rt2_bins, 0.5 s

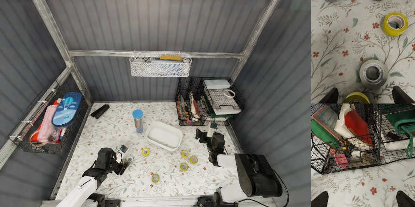R 391 -321 94, 92 -3 -38, -9 -98 -15, 90. L 228 209 50, 52 -39 -76, -62 -78 -3, 73. Camera -53 37 871, 67 -3 -74, -3 -100 2

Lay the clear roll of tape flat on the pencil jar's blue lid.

0 128 128 128 128 128 128 0 125 126 128 128 130 124 50
